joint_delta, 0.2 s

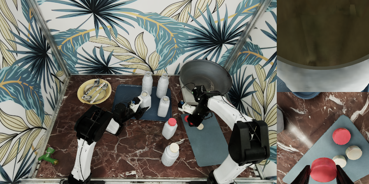R joints 7 98 73 -62 -2 -43, 315 -258 83, 2 4 -100, 77 -63 -1, 44. L joints -27 125 50 70 25 7, 426 9 86, 61 -79 -9, -79 -61 -6, 48. Camera -97 51 884, 61 -1 -79, 0 -100 1

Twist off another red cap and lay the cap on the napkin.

R490520450570505539456 L502519515441514507456
